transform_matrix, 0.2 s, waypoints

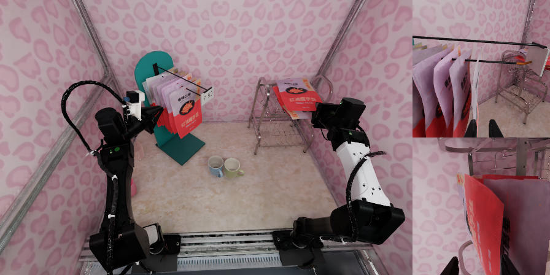R 422 -401 393, 95 -13 -28, -28 4 -96, 37. L 363 255 456, 75 -66 2, -66 -75 7, 13. Camera -145 95 870, 66 -2 -75, -3 -100 0
right matrix: -0.134 -0.279 0.951 0.422 -0.991 0.038 -0.128 -0.401 -0.001 -0.959 -0.282 0.393; gripper: 0.037
left matrix: 0.028 -0.660 0.751 0.363 0.069 -0.748 -0.660 0.255 0.997 0.070 0.025 0.456; gripper: 0.013

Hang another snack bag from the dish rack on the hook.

right matrix: -0.135 -0.301 0.944 0.427 -0.991 0.040 -0.129 -0.404 0.001 -0.953 -0.303 0.383; gripper: 0.036
left gripper: 0.014
